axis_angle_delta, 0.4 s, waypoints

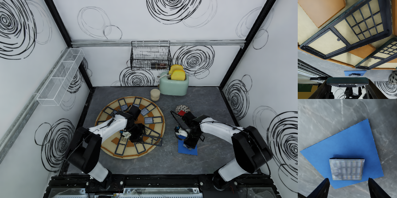R 219 -193 42, -2 -1 -100, 84 -55 -1, 64. L 228 103 89, -8 -46 -88, 99 -17 0, 53. Camera -123 66 885, 64 0 -77, 0 -100 0

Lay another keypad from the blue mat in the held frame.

right position: 0.2 0.5 0.0; rotation: 0.76 -0.65 -0.02 1.0; gripper: 6.5
left position: 0.0 0.0 0.0; gripper: 4.3
